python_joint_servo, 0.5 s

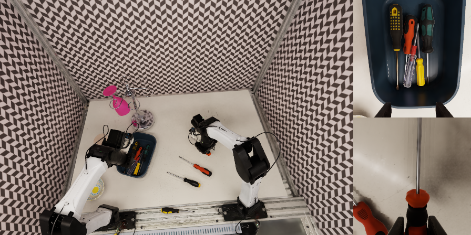R joints 26 108 78 -62 0 -9, 300 -162 57, -4 -3 -100, 58 -82 0, 24. L joints -17 70 59 -61 1 3, 243 229 145, 26 -10 -96, -34 -94 1, 48. Camera -93 -8 993, 55 -1 -84, -7 -100 -3
right.servo_j([0.452, 1.884, 1.353, -1.085, 0.006, -0.165])
right.gripper.move(0.024)
left.servo_j([-0.292, 1.230, 1.024, -1.073, 0.021, 0.045])
left.gripper.move(0.048)

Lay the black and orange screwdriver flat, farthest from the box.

right.servo_j([0.386, 1.794, 1.230, -1.001, 0.000, 0.260])
right.gripper.move(0.000)
left.gripper.move(0.050)
